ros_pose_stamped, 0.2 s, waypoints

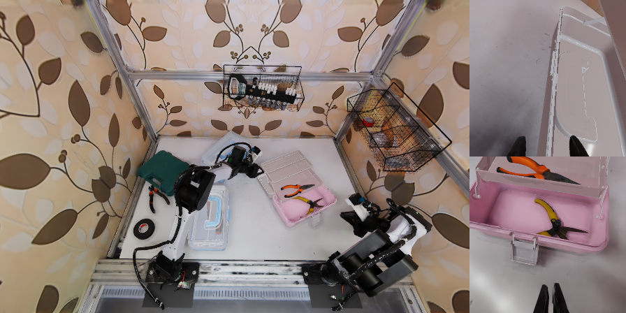R 183 -370 137, 59 45 -68, 60 -80 -1, 0. L 464 -66 54, 27 -81 -52, -79 -50 37, 33. Camera -130 60 882, 64 1 -77, 1 -100 0
right_pose: {position: {x: 0.1834, y: -0.3697, z: 0.1368}, orientation: {x: -0.869, y: -0.289, z: -0.381, w: 0.131}}
right_gripper: {position: 0.0000}
left_pose: {position: {x: 0.4638, y: -0.0657, z: 0.0541}, orientation: {x: 0.801, y: -0.341, z: 0.326, w: 0.369}}
left_gripper: {position: 0.0334}

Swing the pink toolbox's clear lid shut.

right_pose: {position: {x: 0.1834, y: -0.3696, z: 0.1368}, orientation: {x: -0.869, y: -0.289, z: -0.381, w: 0.132}}
left_pose: {position: {x: 0.4643, y: -0.0667, z: 0.0554}, orientation: {x: 0.805, y: -0.350, z: 0.300, w: 0.374}}
left_gripper: {position: 0.0338}
